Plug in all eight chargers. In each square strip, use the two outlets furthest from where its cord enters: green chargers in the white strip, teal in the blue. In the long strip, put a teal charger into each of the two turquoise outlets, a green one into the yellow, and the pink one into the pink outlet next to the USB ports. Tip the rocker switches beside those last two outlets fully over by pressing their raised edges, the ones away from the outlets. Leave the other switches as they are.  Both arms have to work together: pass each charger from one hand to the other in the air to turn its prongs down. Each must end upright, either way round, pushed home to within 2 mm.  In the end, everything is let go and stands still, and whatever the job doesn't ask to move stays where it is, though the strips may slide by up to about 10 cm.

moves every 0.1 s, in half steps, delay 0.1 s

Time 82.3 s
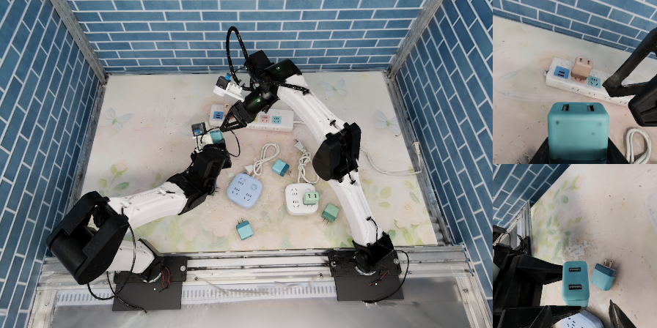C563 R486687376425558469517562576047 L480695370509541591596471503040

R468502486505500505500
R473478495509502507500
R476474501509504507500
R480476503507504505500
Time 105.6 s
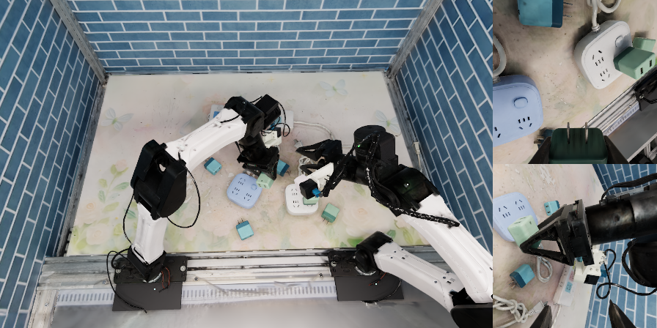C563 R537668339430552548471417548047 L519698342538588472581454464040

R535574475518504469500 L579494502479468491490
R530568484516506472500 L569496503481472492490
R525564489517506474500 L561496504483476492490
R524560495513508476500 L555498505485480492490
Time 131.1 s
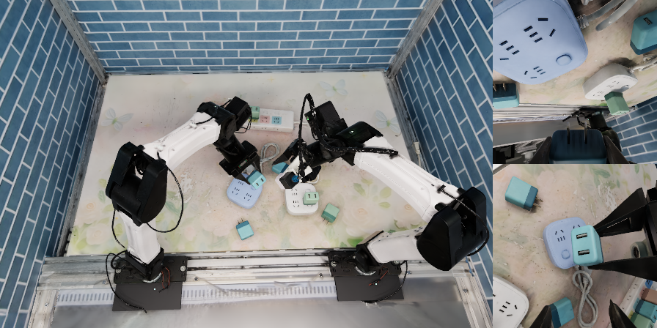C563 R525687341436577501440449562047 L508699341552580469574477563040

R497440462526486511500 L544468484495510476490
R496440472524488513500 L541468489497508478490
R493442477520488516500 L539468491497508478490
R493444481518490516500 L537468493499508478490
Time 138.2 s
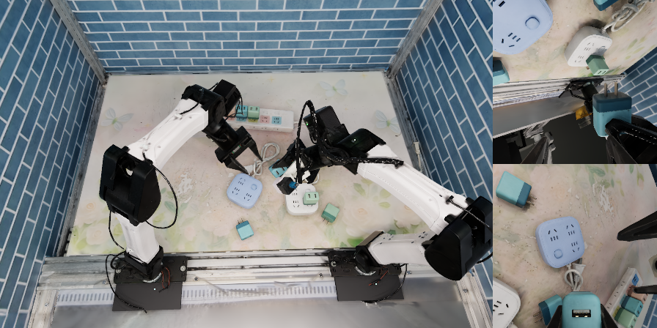C563 R524685343436576508442444559026 L506682343564570468573458554048

R523484568471520506490 L449494515529510506500
R519484568471520506490 L454498516525508507500
R518488572471522508490 L459502513521508507500
R516492573471522508490 L467508508515506508500
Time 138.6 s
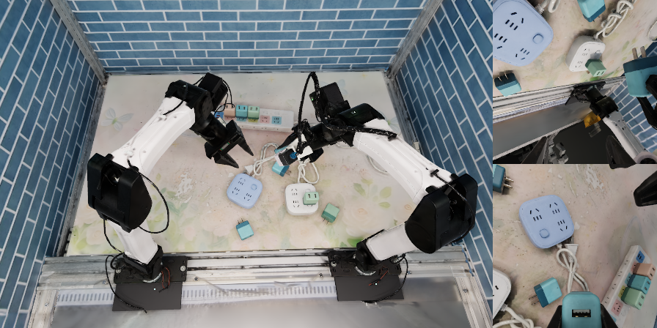C563 R528683357437577508450452573026 L500678345563574476575450544047

R515494571471522510490 L473510508511506509500
R514498573471524510490 L478512505507504507500
R514502575469524510490 L482514504505502507500
R512504573469524510490 L486514504503500508500
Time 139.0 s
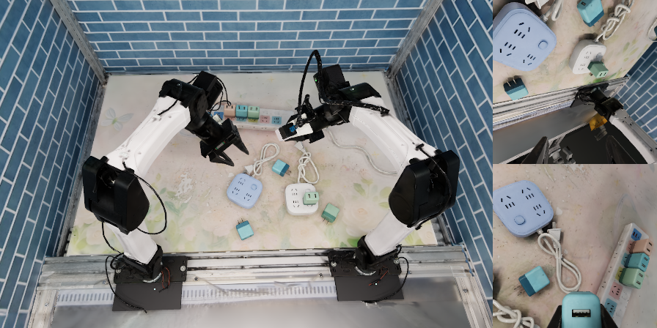C563 R530684371437577507462460583026 L497678346562575478576449540047

R512510573469526510490 L488512502501500506500
R511514571469526510490 L488514502501500506500
R509514567471526512490 L488514502501500506500
R509518569469526512490 L490514501501500506500
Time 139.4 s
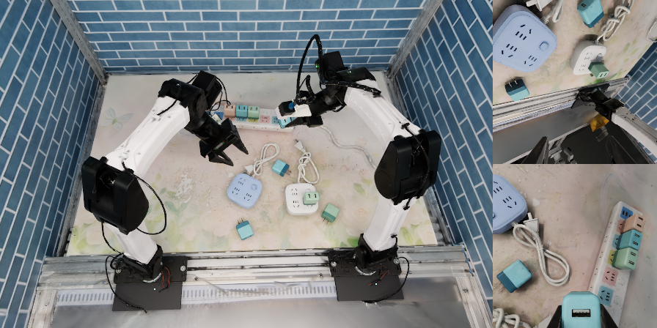C563 R532687384436577507474470592026 L497678346562576478576449539047

R509522569470528514490 L492508501
R507522566470526514490 L496504501
R507528566470528514490
R505532566468528514490
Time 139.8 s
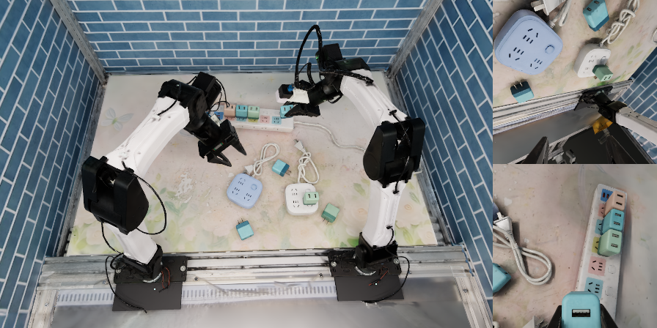C563 R533691397435575508488480597026 L496679346560577479578450539047

R504530558472526514490
R502532546474522514490
R498530533475518511490
R496524529479516513490
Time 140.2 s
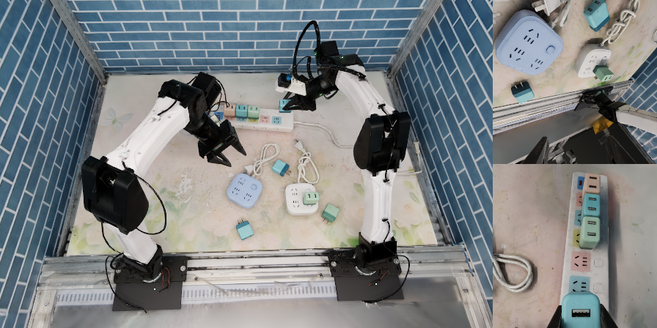C563 R534697407433574508501491600026 L496679346560577479578451539047

R495520523483514510490
R496520513485508510490
R493518509491504509490
R493518505493502509490
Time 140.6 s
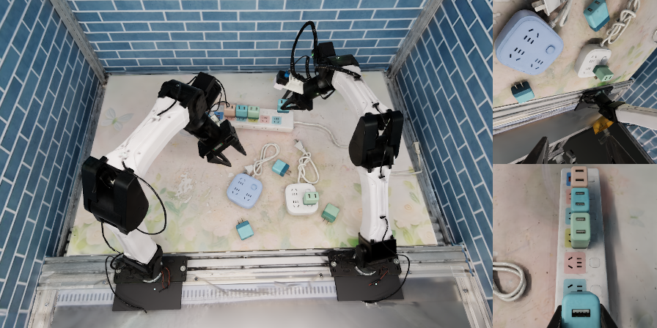C563 R533701410433574507508498600026 L496679346560577479578450539047

R490518503495500509490
R492520501495500509490
R492526501495500507490
R494532499493500507490
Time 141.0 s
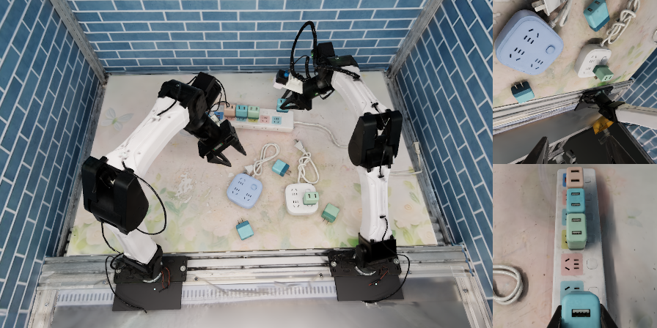C563 R533701411432573508509498600026 L496679346560577479578450539047

R494524501495500507490
R494520499495498507490
R494518499495498507490
R496518497495498507490
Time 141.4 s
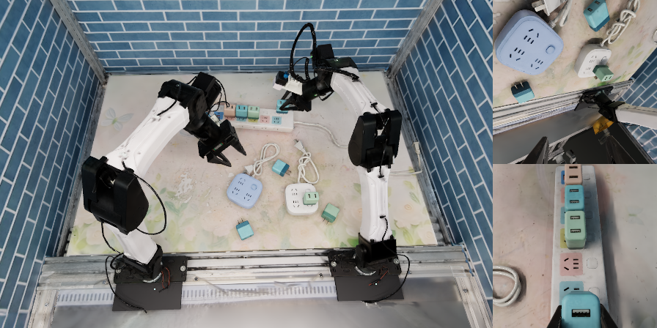C563 R533703411432573508510498599026 L496679346560577479578450539047

R496516497495498507490
R496516497495498507490
R496512497497498506490
R498510498
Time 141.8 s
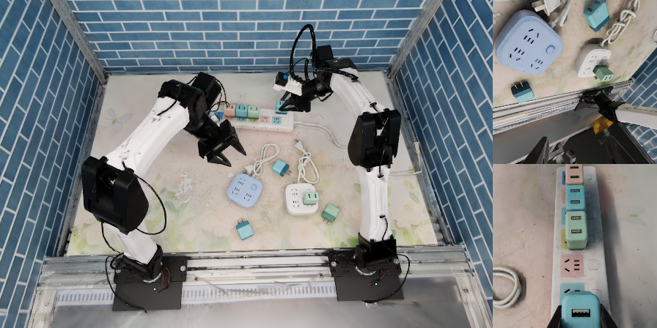C563 R532704411431572507510500600026 L496679346560577479578450539047

R500504500
hold
hold
hold
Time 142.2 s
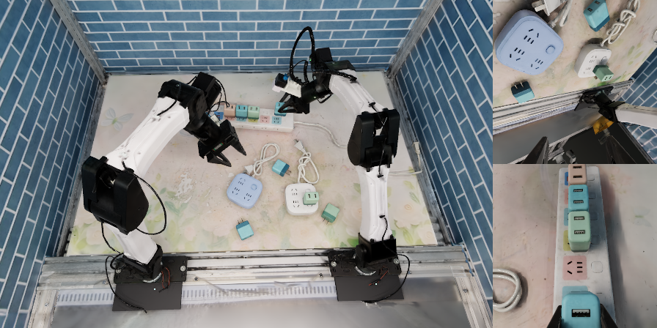C563 R531705410430571506509501600026 L496679346560577479578450539047

hold
R498504500
R494508501
R492510501
R494512503
R492514501
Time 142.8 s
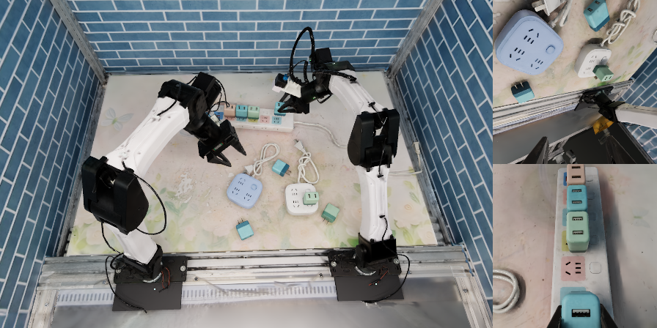C563 R531706411430571506509500600026 L496679346560577479578450539047

R490516499
R490514497498500500490
R492512497
R492508497
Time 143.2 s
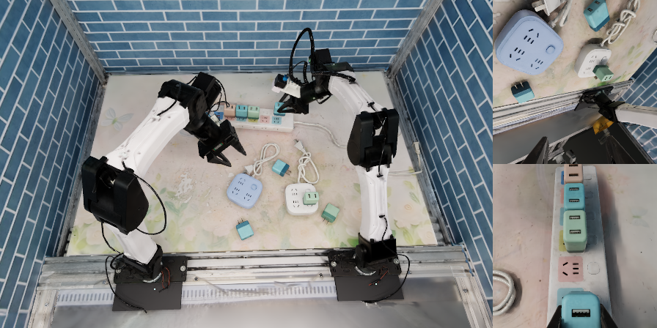C563 R531707411430571507509499600026 L496679346560577479578450539047

R491506495
R491506495
R491504495
R493504495
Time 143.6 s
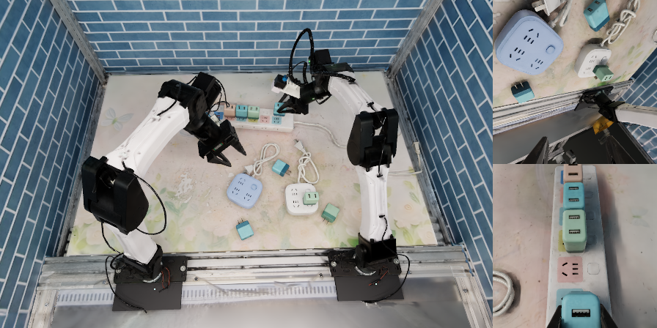C563 R531707412429571507509499600026 L496679346560577479578450539047

R496504497
R498504498
hold
hold
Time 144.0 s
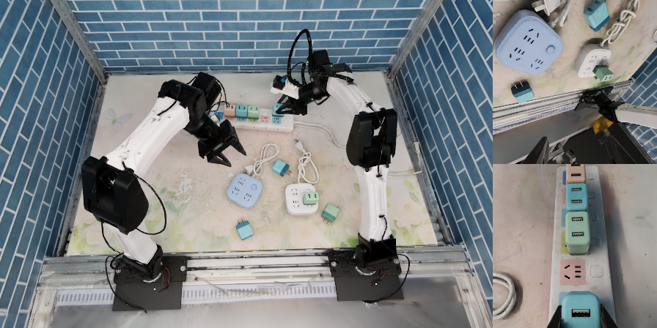C563 R530708411429571506509500600026 L496679346560577479578450539047

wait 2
R500504500
R498508498
R498510498
R498508498498500500490
R498504500
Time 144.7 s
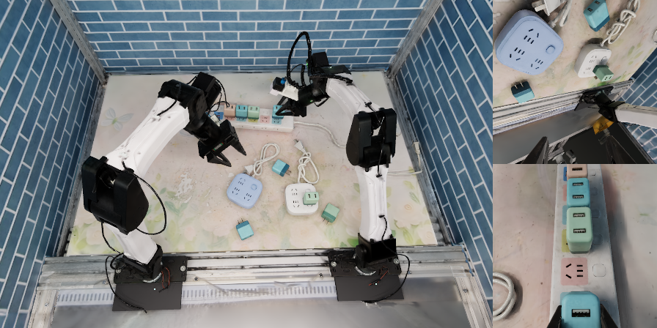C563 R530710410430571506509501600026 L496679346560577479578450539047

R498504502
R500508502498500498490
R502514500
R502518498
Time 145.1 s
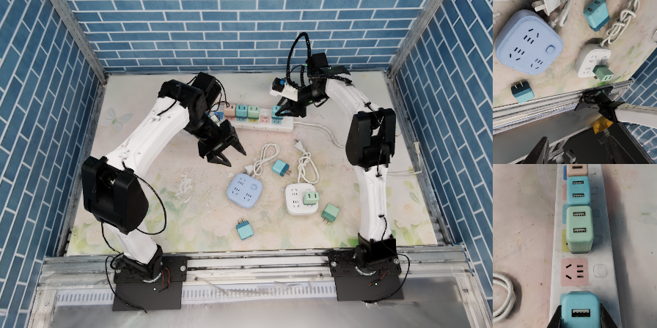C563 R529711410429571505509502600026 L496679346560577479578450539047

R504516499499500496490
R505518495
R505520495497502494490
R507520495497502494490
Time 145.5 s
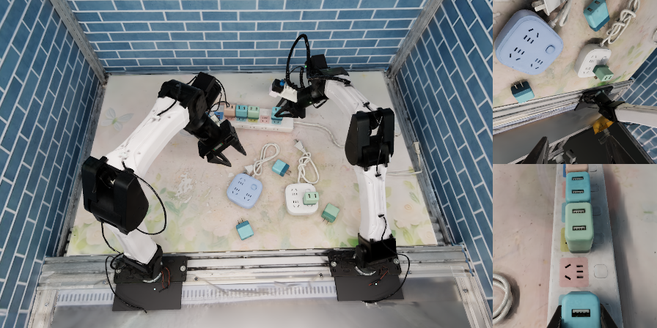C563 R529712411429570505509502600026 L496679346560577479578450539047

R507518495497502492490
R509518495497502492490
R509518495497502490490
R509518495497502490490
R509518495497502490490
R509518495497502492490
R509518495497502492490
R509518495497502492490
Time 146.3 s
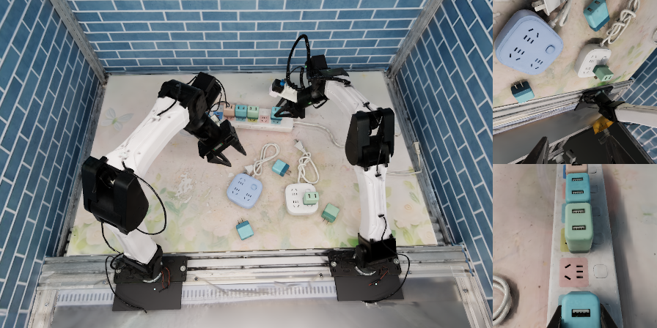C563 R529712411428569505509502600026 L496679346560577479578450539047

R510518497497502492490
R510518497497502492490
R507518495497502492490
R509518495497502492490
R514546486488502485490
R519574479481504478490
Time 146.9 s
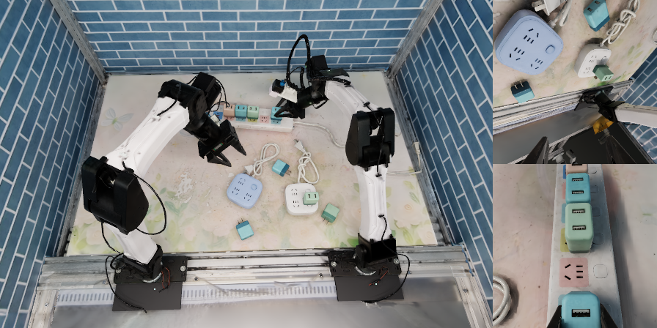C563 R529712411428569505509502600026 L496679346560577479578450539047

R519574479481504478490
R526598468474504473490
R535624457468506468490
R533624457468504468490
R533620459468504468490
R531608460470504472490
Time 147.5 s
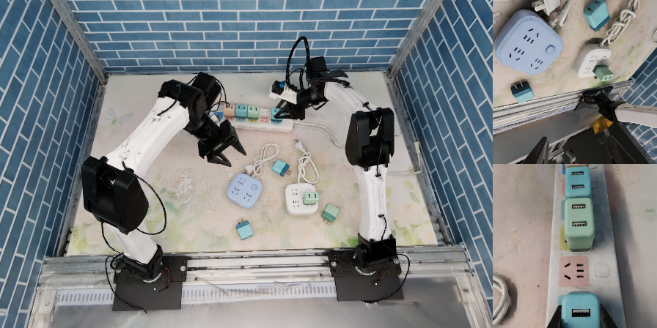C563 R529714410428570505509502600026 L496679346560577479578450539047

R533608459470504470490
R533610459470504470490
R533610459470504470490
R533610459470504470490
R533610459470504470490
R522578471477504477490
R514546484486502486490
R505520493495500493490
R496496503502500500490
R496498503
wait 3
R491468507510498503490
R484434514517496510490
R484394514526496513522
R484356514534496516522
R484358514534496516520
R491332509538498515500
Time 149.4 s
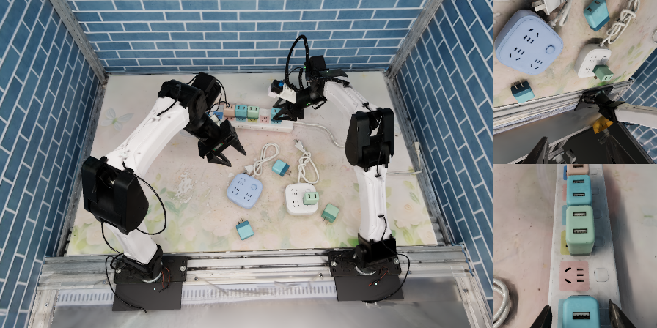C563 R527710411428569507509499600047 L496679346560577479578450539047

R501324504538498515500
R502356502532498512500
R519378491525502509500
R534400483521506507500
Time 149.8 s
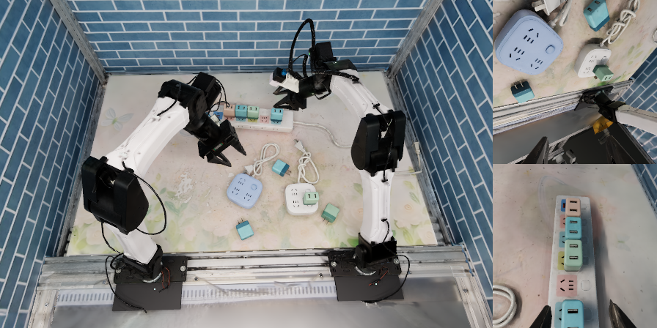C563 R527695411426565515508487599047 L496679346560577479578450539047

R554428465512512502500
R565444455508518499500
R557446476510516501500
R555454475510520499513
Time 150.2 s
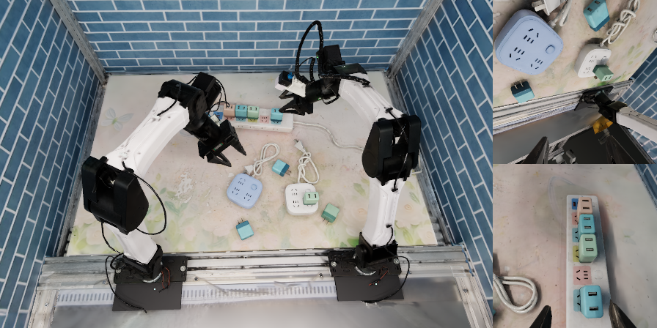C563 R532692403427567516512490599047 L496679346560577479578450539047

R554462469510522497513
R548468465507520495507
R548462464507524495500
R548464464507526495500
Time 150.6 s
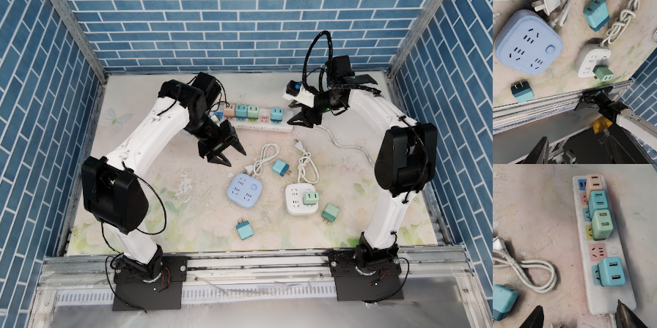C563 R538694394432571518519493598060 L496679346560577479578450539047

R547470458505526493500
R542472454503528494500
R536476451503530492500
R533482443501530492500
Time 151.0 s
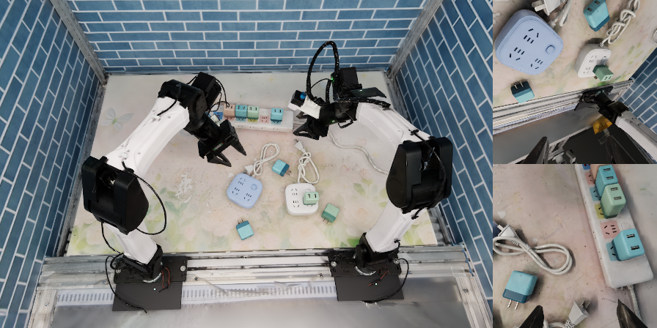C563 R543696384438576522530497595060 L496679346560577479578450539047

R524484440499532490500
R512484438499532490500
R506488437499532490500
R502490437497534490500
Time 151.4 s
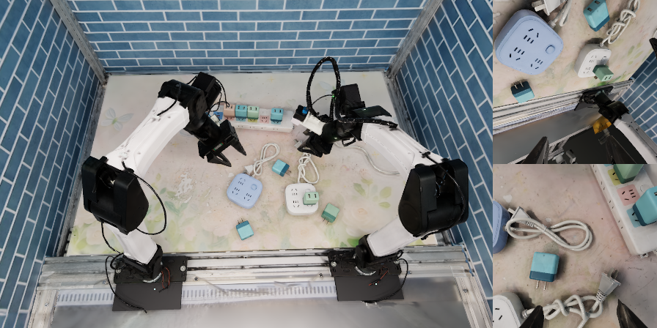C563 R546699370448582523542501591060 L496679346560577479578450539047

R496492440497536490500
R490492443497538490500
R484494442497538490500
R481496444497538492500
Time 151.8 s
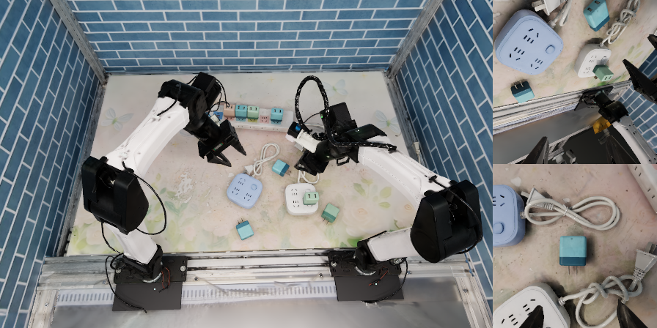C563 R544702357458588523553503585060 L496679346560577479578450539047

R484494454497536494500
R480494454495536495500
R474494453495536495500
R479492462497532496500
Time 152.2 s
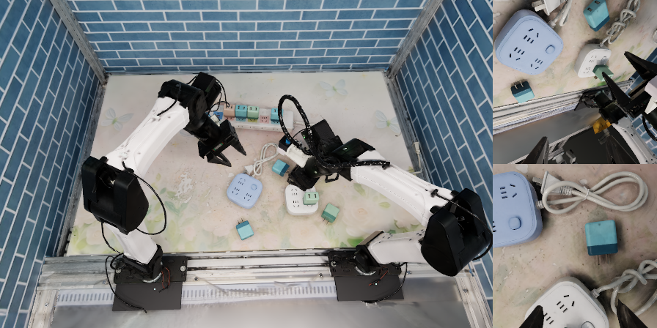C563 R538705346467591523563503578060 L496679346560577479578450539047

R475494461497532496500
R471494461497534496500
R471492465497530496500
R465496466496530497500
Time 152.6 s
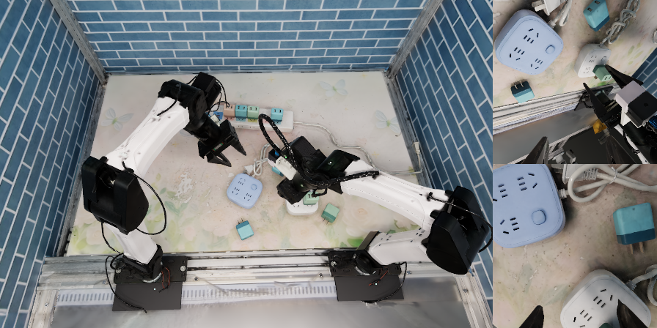C563 R532707336473594521570504571060 L496679346560577479578450539047

R459496467496534497500
R452488470498530498500
R442484469498530500500
R440484472498532500500
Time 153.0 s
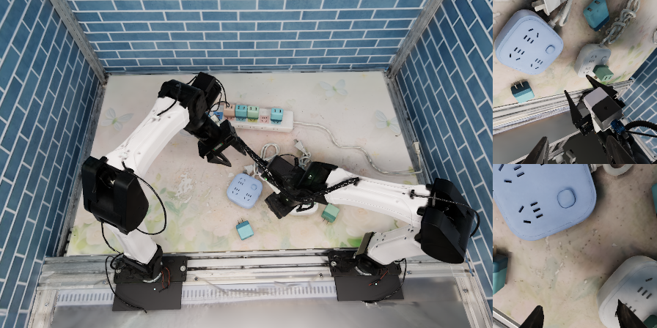C563 R526711327481597518577503564060 L496679346560577479578450539047

R433486466498532498500
R431488465496532499500
R434488470498530498500
R443486477498528500500
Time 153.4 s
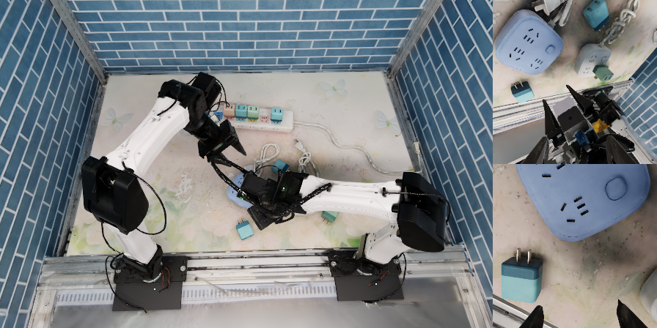C563 R515713318487598515583502556060 L496679346560577479578450539047

R458484487500524500500
R465482493500520502500
R469480496502516502500
R469480498502514502500
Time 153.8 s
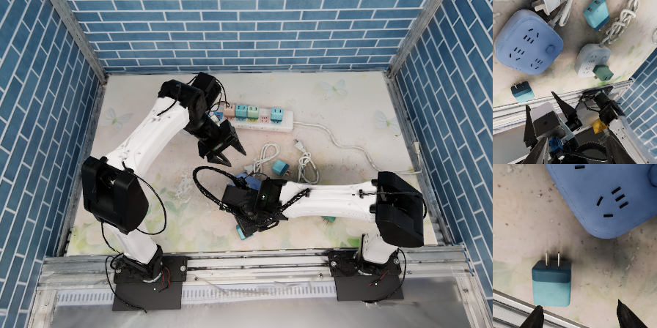C563 R508714313491599514588502548060 L496679346560577479578450539047

R472480502502510502500
R476480503502510502500
R481480507504508501500
R480480505504506503500
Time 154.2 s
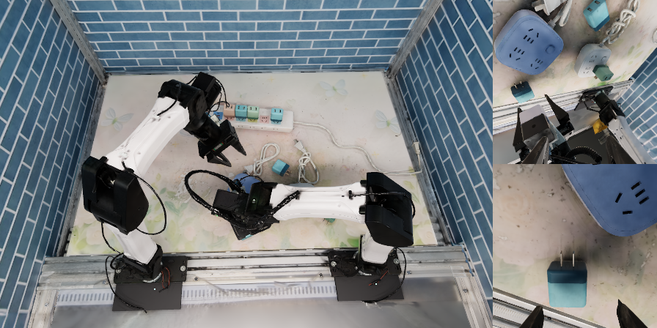C563 R504715311492599513589501545060 L496679346560577479578450539047

R480480505504506503500
R478480505503506504500
R481480507504504503500
R485478510
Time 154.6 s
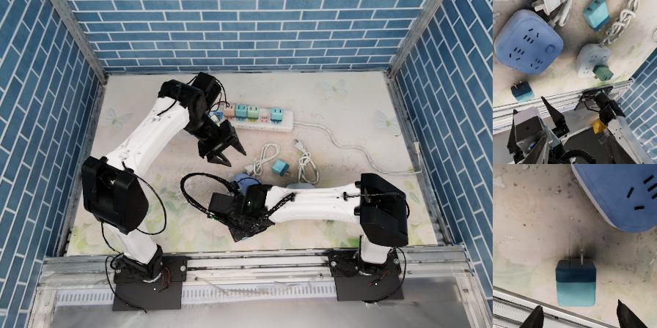C563 R502715310493599512590501543060 L496679346560577479578450539047

R489478511
R490478513
R490478513
R492480513
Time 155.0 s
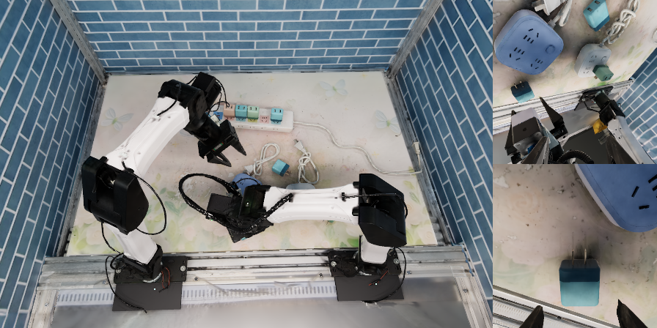C563 R502715310493599512590501543060 L496679346560577479578450539047

R494482513
R497488510
R501492506
R501494506
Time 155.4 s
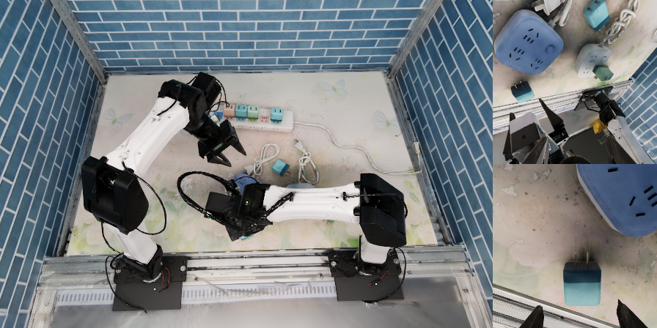C563 R501713311492599514590501543060 L496679346560577479578450539047

R501496504
R498496502
R498496500
R498496500
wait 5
R499518506500502500500
R499534510
R500536512
R502550512
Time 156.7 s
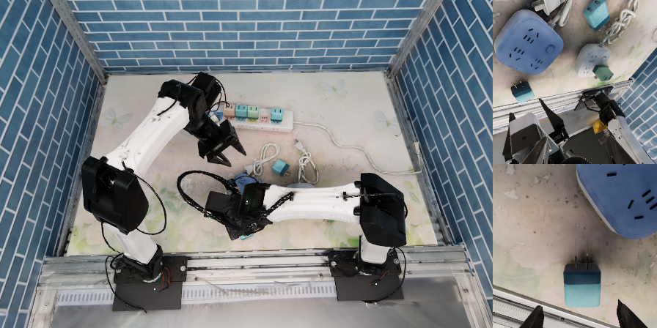C563 R500713311491599515591502542060 L496679346560577479578450539047

R503556508
R505560505499500494500
R504558503499500494500
R504552503499498494500
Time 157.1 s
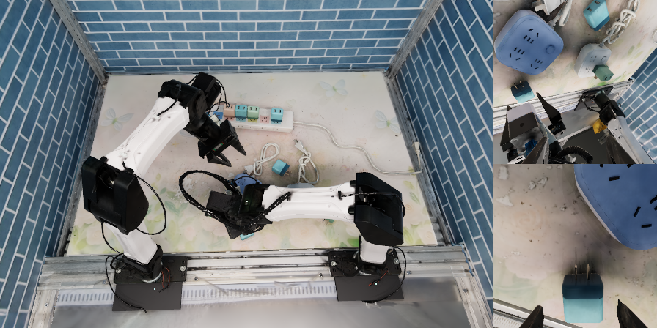C563 R500717313491598515591502541060 L496679346560577479578450539047

R507548505
R507548505499498494500
R509548505497500494500
R508546503497498492500
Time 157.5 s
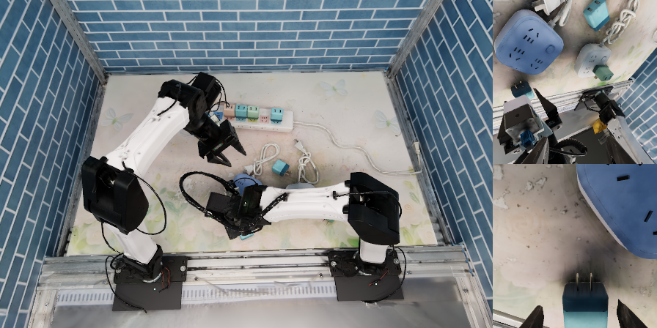C563 R499720313490598515591503541060 L496679346560577479578450539047

R510544501497498492500
R510540499497498492500
R512536498497498494500
R514534498497498494500
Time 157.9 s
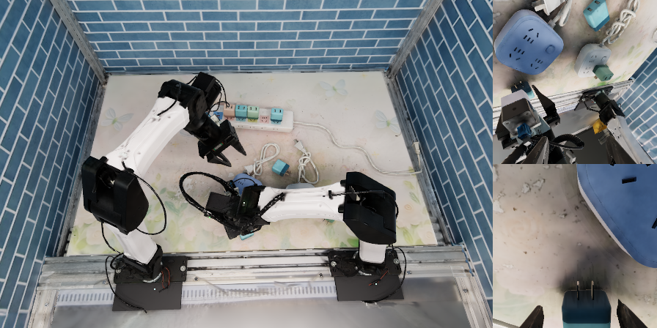C563 R499722314490598515591503541060 L496679346560577479578450539047

R514534498497498492500
R512530496497498492500
R512528496497498494500
R512526496497500494500
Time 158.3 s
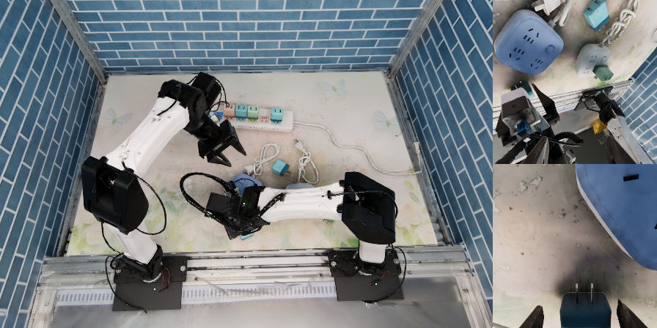C563 R499723314491598515591502541060 L496679346560577479578450539047

R508518497
R502508498
hold
hold
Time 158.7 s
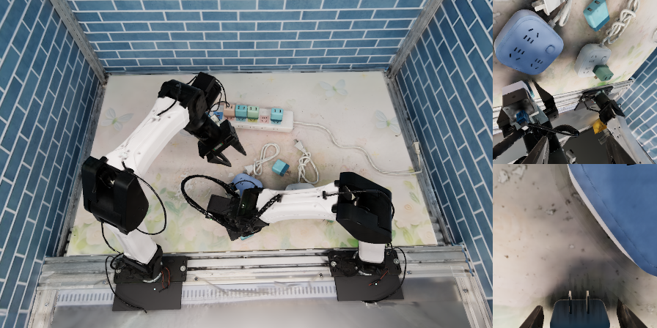C563 R500726314493599515591501541060 L496679346560577479578450539047

hold
hold
R500500500500500500460
R500500500500500500460
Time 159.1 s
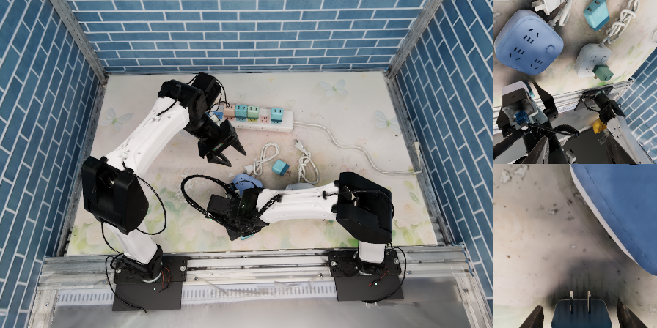C563 R500726314492599515591501541051 L496679346560577479578450539047

R500500500500500500460
R502500500500500500462
R502500500500500500462
R500500500500500500462
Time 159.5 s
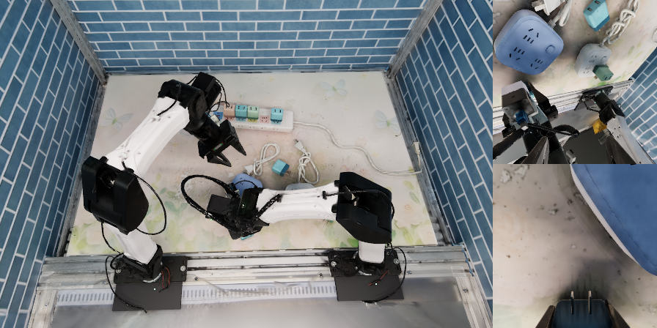C563 R500726314492599514591501541040 L496679346560577479578450539047

R500484500501500504490 L481502496508514503500
R498468500503500508490 L462502491517526508500
R500454502504500512490 L450502488526538511500
R500440502502500514490 L444502487532546514500
R507432505502502518490 L444498487536550513500
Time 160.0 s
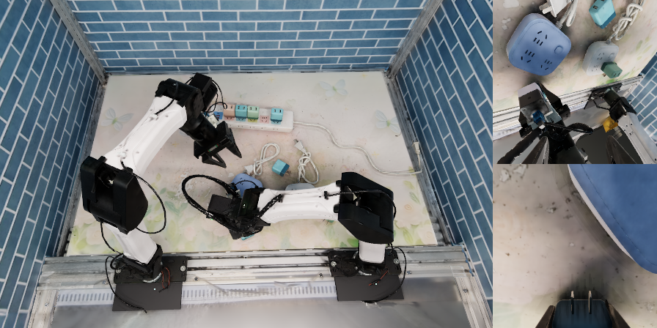C563 R500725313491599515591502541040 L492680345556579477582450529047

R513432506500502518490 L444496489538552513500
R527442509496504515490 L446494489538552513500
R536448509492506513490 L448496491538554515500
R546456512485508512490 L450498490538554515500
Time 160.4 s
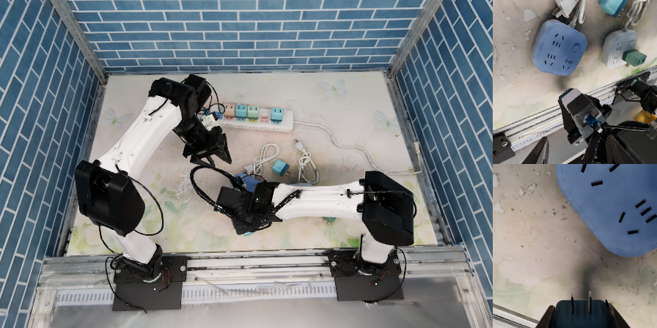C563 R503717315485598514592509539040 L485680343547585477588452502047

R556462513481510513490 L450500490538554515500
R554464513479510513490 L452502490538554515500
R548464512478510513490 L454506486537554517500
R539464509476508513490 L456508488535554518500
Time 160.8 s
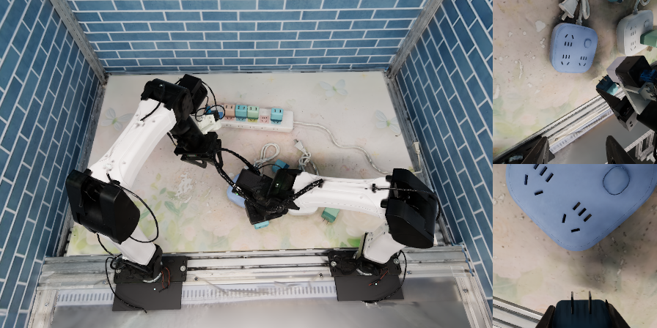C563 R512714319481598507594516530040 L479679341538591482587458473047

R537466507476508513490 L458510489533554518500
R529468504476508513490 L461508491533554518500
R521466503474508514490 L463508493535554518500
R511466505474508516490 L469508492535554518500
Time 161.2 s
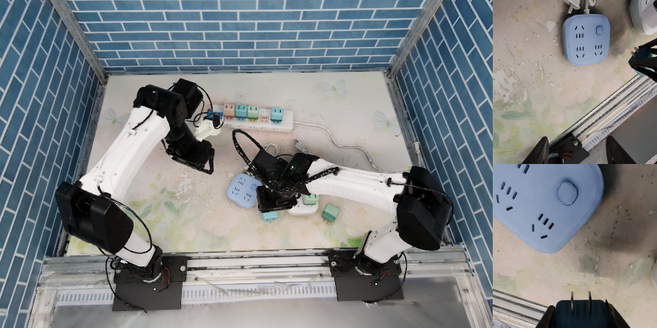C563 R518711323478597497596522519040 L473680338530595488580469449047

R505462507474508516490 L471506494535554518500
R489456509476508517490 L474506499537554517500
R478454513476508517490 L476506503536554515500
R469460512474510518490 L478506503536552515500
